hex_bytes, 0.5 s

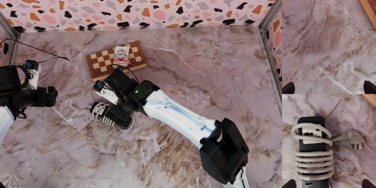R -89 781 310, -37 91 20, 46 -1 89, 90. L -363 755 355, 6 84 55, 100 -1 -9, 90. Camera 877, -1 91 42, 100 1 0

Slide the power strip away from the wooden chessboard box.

7C07737DE83A7B37CA066800800800800800800051
